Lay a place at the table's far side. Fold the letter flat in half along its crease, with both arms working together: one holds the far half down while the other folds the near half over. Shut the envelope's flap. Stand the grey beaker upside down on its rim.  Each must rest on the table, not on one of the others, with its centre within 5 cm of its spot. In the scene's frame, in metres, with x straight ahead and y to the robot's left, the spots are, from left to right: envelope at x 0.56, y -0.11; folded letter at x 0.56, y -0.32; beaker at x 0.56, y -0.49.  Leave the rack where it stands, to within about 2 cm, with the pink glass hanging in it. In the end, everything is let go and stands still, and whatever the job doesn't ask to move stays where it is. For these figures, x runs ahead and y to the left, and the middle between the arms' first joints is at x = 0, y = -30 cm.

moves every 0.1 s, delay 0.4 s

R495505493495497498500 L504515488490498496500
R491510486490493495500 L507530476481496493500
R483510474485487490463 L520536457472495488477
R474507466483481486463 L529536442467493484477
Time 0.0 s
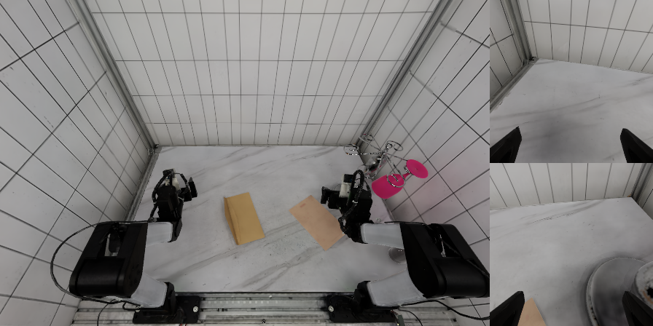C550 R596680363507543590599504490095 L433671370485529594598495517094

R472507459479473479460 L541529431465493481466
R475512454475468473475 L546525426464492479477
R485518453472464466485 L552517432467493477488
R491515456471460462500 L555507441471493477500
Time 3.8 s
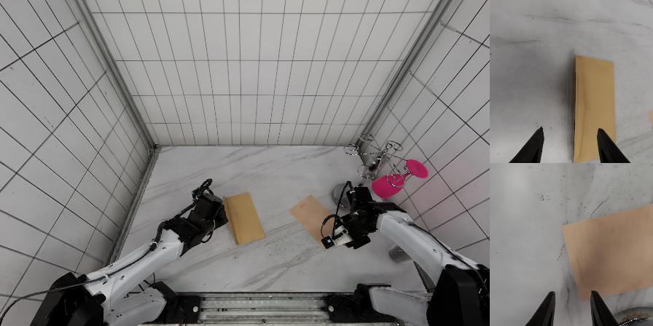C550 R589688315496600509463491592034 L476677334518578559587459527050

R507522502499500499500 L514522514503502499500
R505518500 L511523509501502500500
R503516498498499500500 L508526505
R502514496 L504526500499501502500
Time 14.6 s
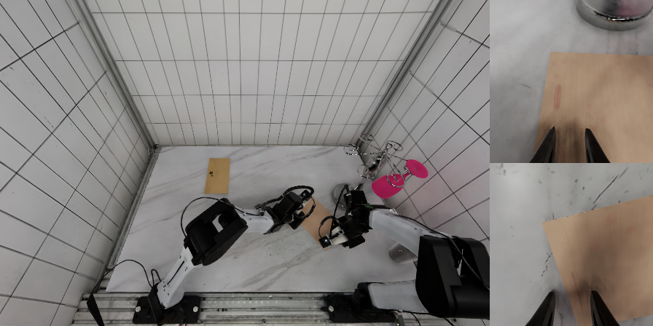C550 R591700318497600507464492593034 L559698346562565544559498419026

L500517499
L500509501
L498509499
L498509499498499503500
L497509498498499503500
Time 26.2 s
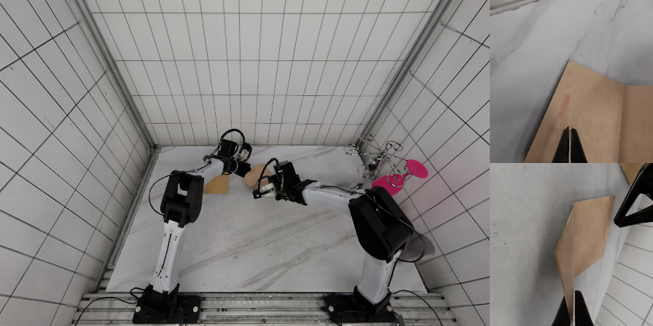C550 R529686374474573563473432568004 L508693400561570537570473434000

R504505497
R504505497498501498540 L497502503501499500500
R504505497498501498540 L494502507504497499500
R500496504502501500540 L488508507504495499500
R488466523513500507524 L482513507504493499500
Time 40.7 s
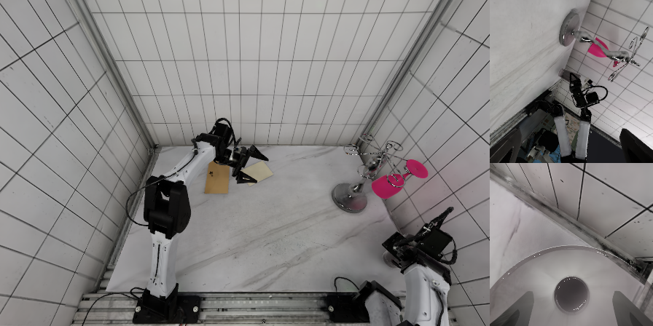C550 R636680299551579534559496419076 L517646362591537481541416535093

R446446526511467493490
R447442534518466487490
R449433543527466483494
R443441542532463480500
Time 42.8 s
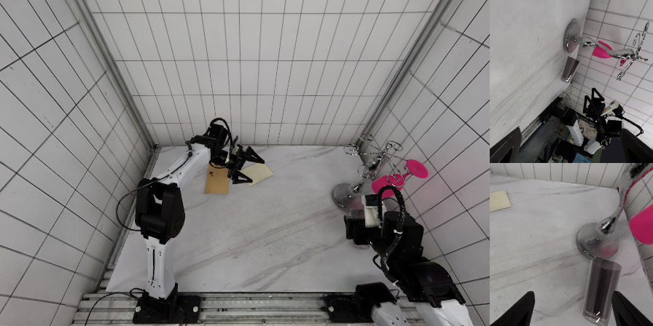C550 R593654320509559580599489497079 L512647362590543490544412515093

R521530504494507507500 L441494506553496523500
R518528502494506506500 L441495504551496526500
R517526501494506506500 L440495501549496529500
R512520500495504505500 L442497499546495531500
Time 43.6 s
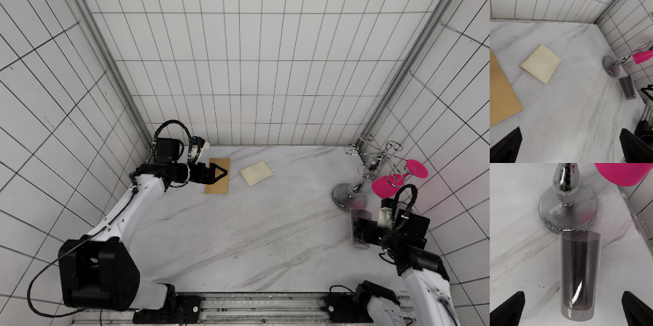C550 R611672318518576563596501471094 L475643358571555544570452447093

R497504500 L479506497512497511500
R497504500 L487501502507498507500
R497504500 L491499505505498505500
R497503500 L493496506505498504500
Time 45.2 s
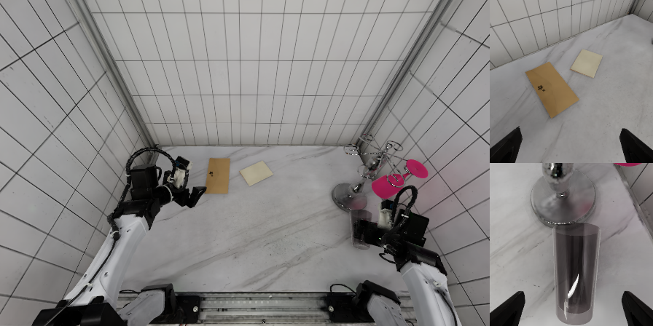C550 R612676318517578560596502470094 L457648351550552569581498442093

hold
hold
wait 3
R502501503501501499500
R505502506503501498500
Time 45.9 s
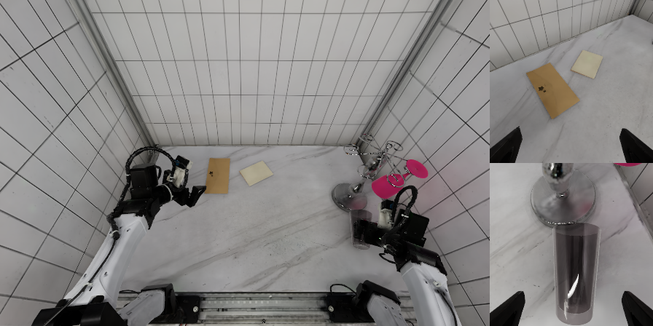C550 R612676318517578560596502470094 L457648352550552569581499442093

R507508508503502497500
R508512510503502497500
R507519509502503497500
R506524509502503497500
R504524507501503497500
R503522506501502498500
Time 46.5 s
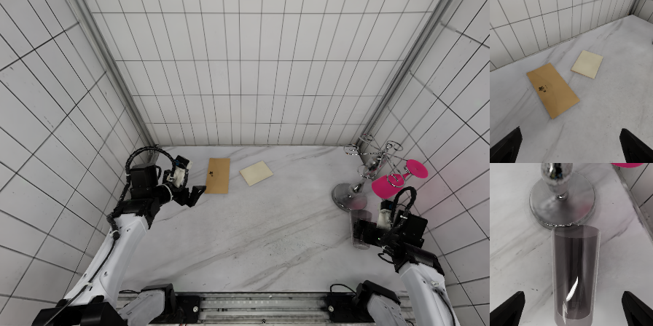C550 R613678319518577561595502470094 L457648352550552569581499442093

R503515506502502498500
R502513504502501499500
R501510502501501500500
R500509501
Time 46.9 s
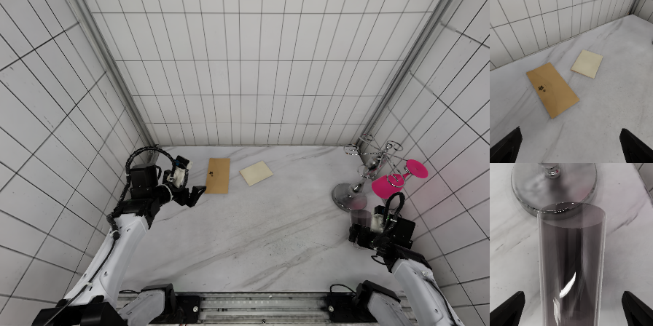C550 R613689319519580557595500469094 L457648352550552569581498442093

R499506500500501500460
R499505500500501501460
R500502500500501501463
R500502499499501500474
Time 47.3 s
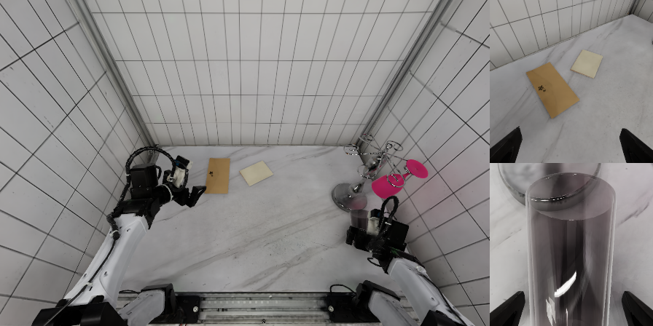C550 R613695318519580556595500469094 L457648352550552569581498442093

R498503497498501501473
R497503495497501501473
R496502491495501502490
R495500487494501503490
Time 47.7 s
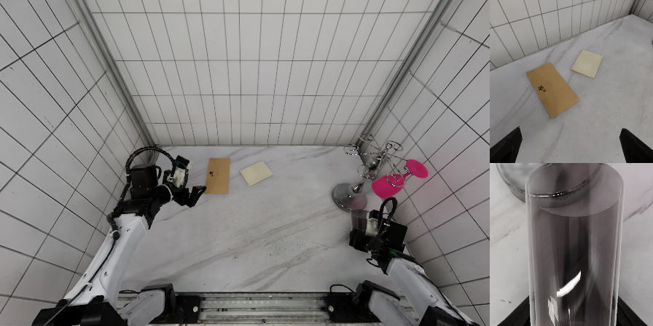C550 R613696318518580556595500469066 L457648352550552569581498442093

R493494484493501503490
R491489483492500503490
R487481486492497503490
R486475490494495502490
R482468495497490501490
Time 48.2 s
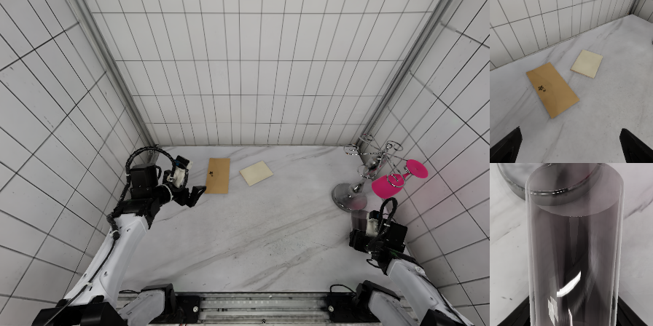C550 R613696317518581556595500469066 L457648352550552569581498442093

R480462500500487500490
R477457504502484500490
R474456506503482500490
R476457508504483500490
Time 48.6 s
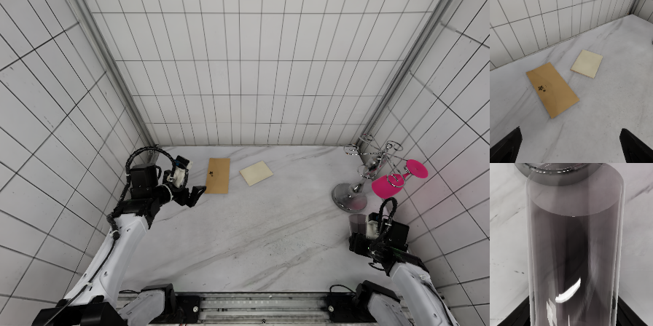C550 R609693312513586549596502471066 L457648352550552569581498442093

R479459510505485499490
R485464512507489499490
R489467514508491498490
R494474512508495499490
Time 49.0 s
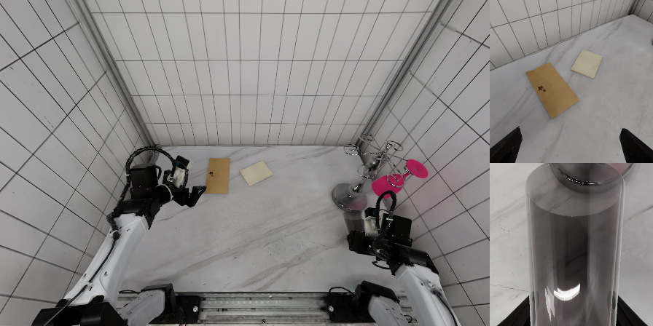C550 R602684312506587549599501485066 L457648352551552569581498442093

R496477511507496499490
R498480510507497499490
R498480510507498499490
R498479511507498499490
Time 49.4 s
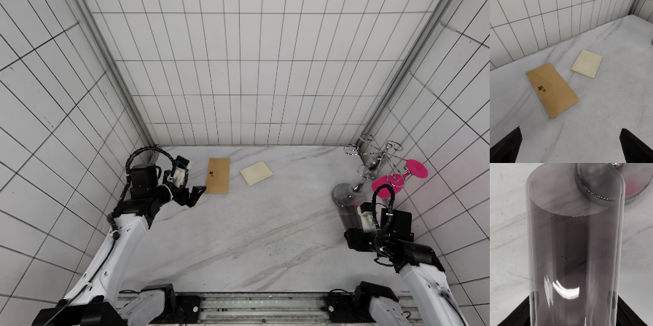C550 R598678313501586551600501496066 L457648352551552569581498442093

R498479511508498499490
R499482510507498499490
R500489507505499500490
R500495504
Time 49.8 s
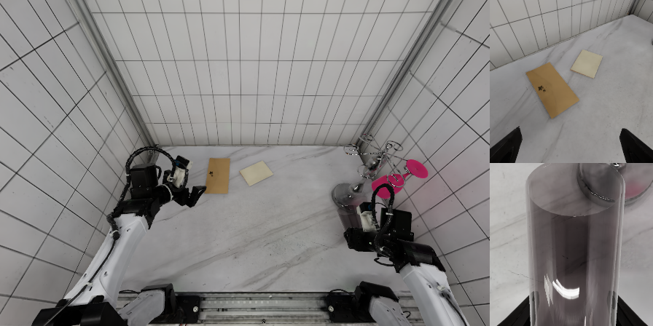C550 R597677313501586551600501497066 L457648352551552569581498442093

R500498503
R500498503
R501498503
R501499502
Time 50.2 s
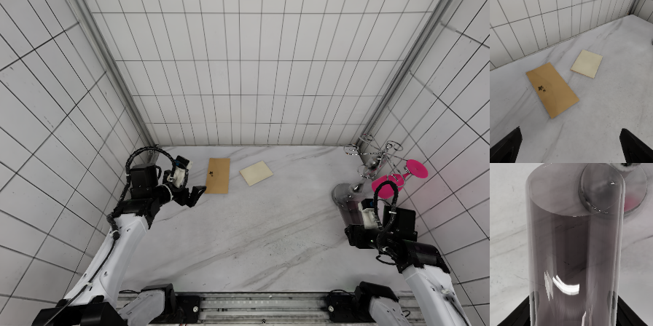C550 R597673315501584555600501498066 L457648352551552569581498442093

hold
hold
hold
hold
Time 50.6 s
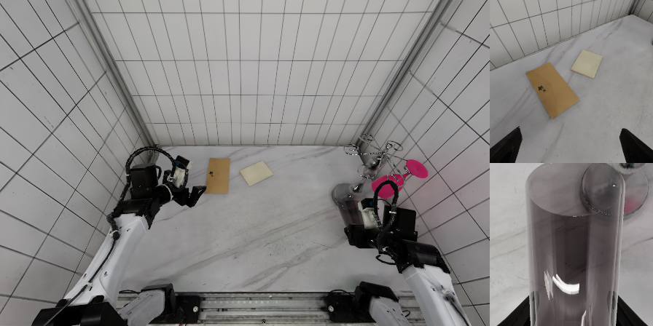C550 R597672316500583556600501499066 L457648352551552569581498442093

R496500501498498499490
R492500503497496499490
R481498507495490498490
R473497510494485497490
R461496512492479497490
R456496513491475497490
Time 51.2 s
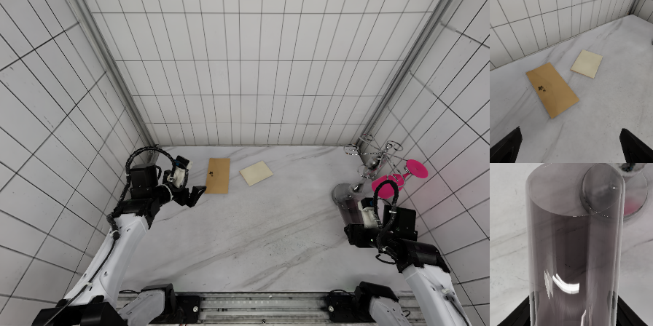C550 R596672316499583556600501500066 L457648352551552569581498442093

R455495513490473495490
R456495512490472493490
R465496514490472487490
R476498516491472482490
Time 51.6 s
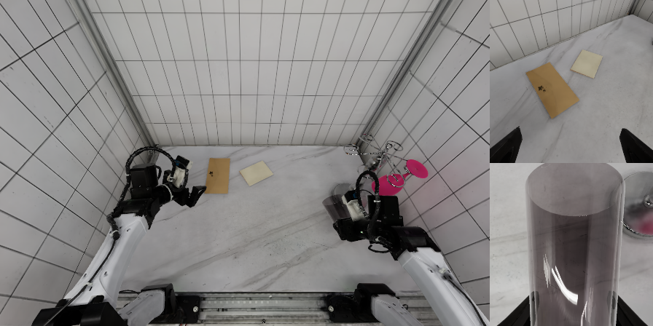C550 R585670322489586550598500521066 L457648352551552569581498442093

R493497523493474474490
R506496527496475467490
R515495531497475462490
R520495532497475459490
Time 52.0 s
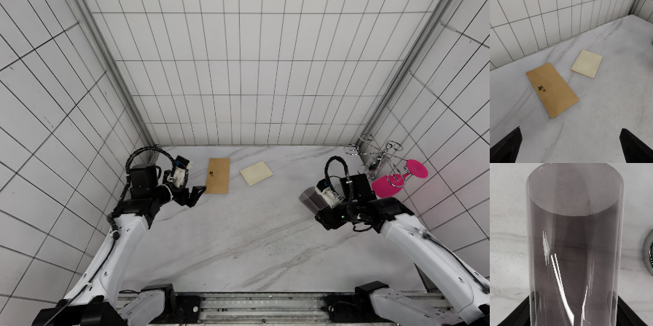C550 R570667330481590539586497550066 L457648352551552569581498442093

R521497533495475458490
R520499532493475457490
R518500530491475457490
R517500529490475456490
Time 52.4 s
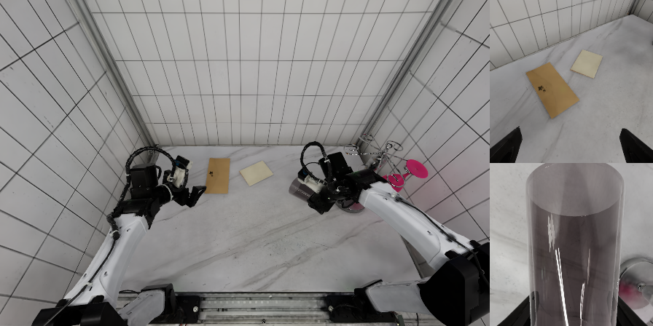C550 R566663344495593536567477571066 L457648352551552569581498442093

R516501527489475455490
R516501526488475454490
R514502524486476453490
R513502523484477453490
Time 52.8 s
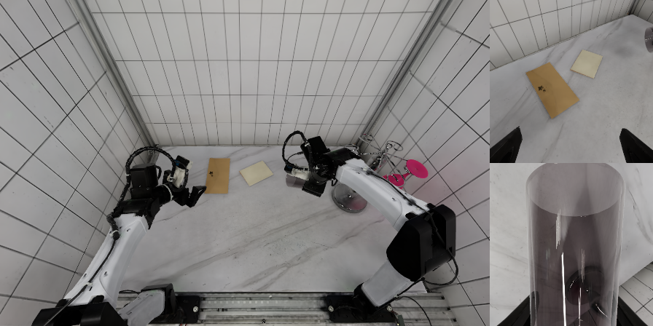C550 R566662360518591537536459584066 L457648352551552569581498442093

R512503522483477452490
R511503519482478451490
R509504517482479450490
R506504516482480451490
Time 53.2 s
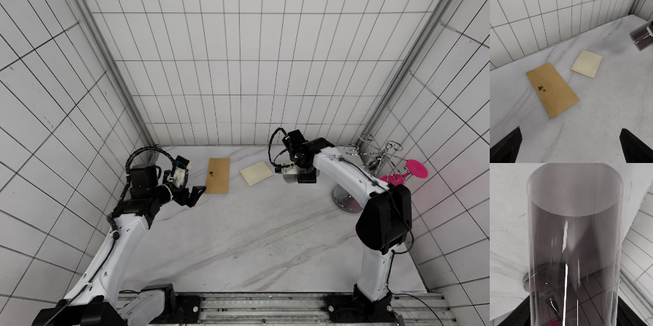C550 R564662374538583540498457590066 L457648352551552569581498442093

R505506516485483456490
R505507516487485462490
R511509515490490470490
R515510517493494477490
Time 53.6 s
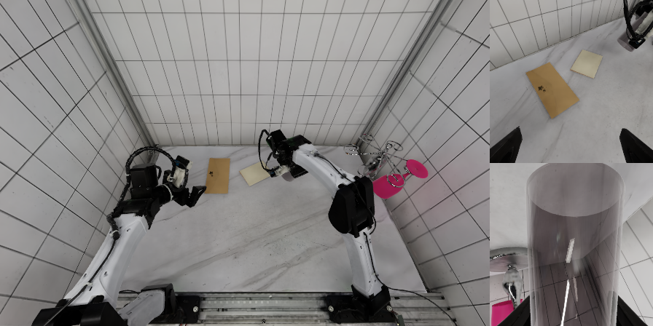C550 R560666387557569545461475589066 L457648352551552569581498442093

R519511515495498482490
R523512513496500486490
R527511507496502487490
R528510503496503487490
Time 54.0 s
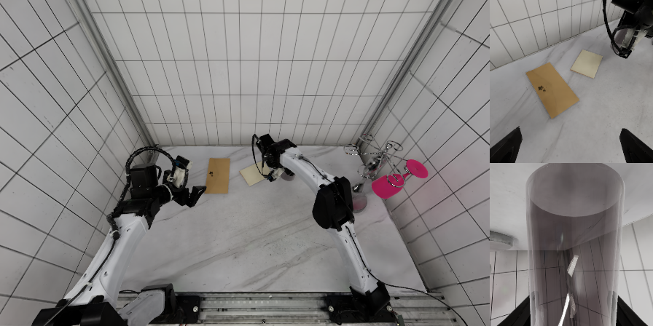C550 R557671394563561548446490583066 L457648352551552569581498442093

R523511497496503487490
R518514493495503487490
R516517489494503487490
R516517488493503487490
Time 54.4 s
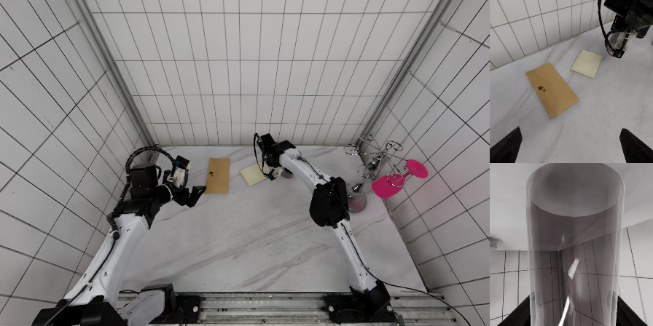C550 R559674400563559551443490582066 L457648352551552569581498442093

R516516487493502487490
R517515487493502487490
R517513486493502486490
R516510486492502488490
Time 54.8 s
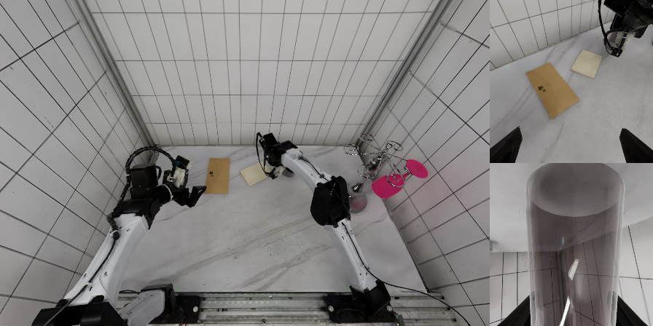C550 R560676402563558551444489582066 L457648352551552569581498442093

R514510485492502489490
R514510485492502490490
R514510485491502490490
R514510485491502490490
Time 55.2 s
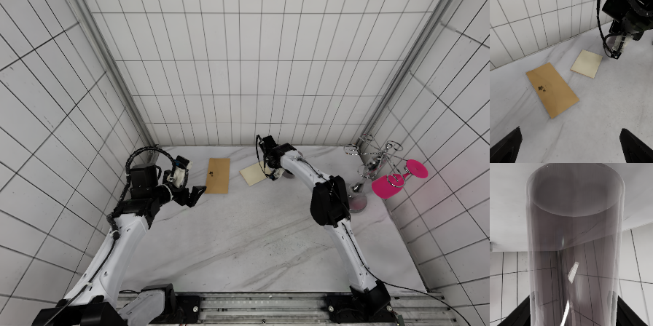C550 R561678402565556551443491582066 L457648352551552569581498442093

R514510485492502490490
R513509486492502490490
R511509487493502492490
R507508490493501496490
R505507493496501497490
R502506496497501499490
